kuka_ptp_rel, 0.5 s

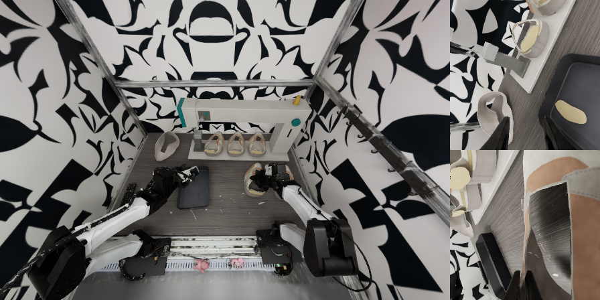R joints -2 66 30 -17 -32 51, 280 -226 92, 52 51 -69, -44 -53 -73, 5. L joints -31 67 31 12 -13 54, 327 138 158, 85 -29 -44, -52 -36 -77, 35. Camera -71 -41 802, 62 -5 -78, -7 -100 1

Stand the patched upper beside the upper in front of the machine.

R: PTP_REL {A1 0.03, A2 0.00, A3 0.07, A4 -0.15, A5 -0.01, A6 0.17}
R: GRIP(0.0)
L: PTP_REL {A1 9.79, A2 6.52, A3 8.82, A4 -7.46, A5 4.32, A6 -3.34}
L: GRIP(34.5)
